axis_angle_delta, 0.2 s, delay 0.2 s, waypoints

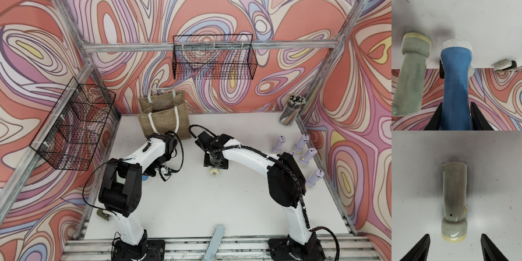R 343 -16 76, 25 -5 -97, -16 -99 1, 64. L 297 331 118, 0 71 -70, -100 1 1, 33. Camera -94 65 882, 63 1 -78, -1 -100 -2

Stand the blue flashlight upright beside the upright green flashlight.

right position: -0.8 0.4 -0.7; rotation: -0.57 0.08 0.82 0.4; gripper: 6.5
left position: -0.1 0.0 -2.0; rotation: -1.00 -0.07 0.00 0.6; gripper: 0.0
